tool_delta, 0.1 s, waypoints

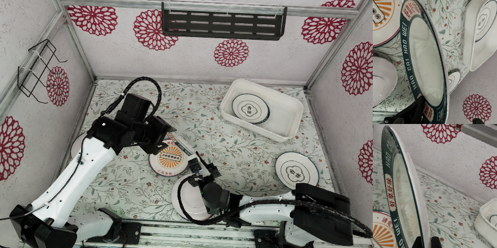R 48 717 345, -29 5 96, 90 -34 29, 4. L -47 641 376, 59 73 33, 46 -65 61, 55. Camera 900, 1 83 56, 100 -2 0

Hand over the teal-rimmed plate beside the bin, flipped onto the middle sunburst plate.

R500500500500500500496 L504504516496503497499
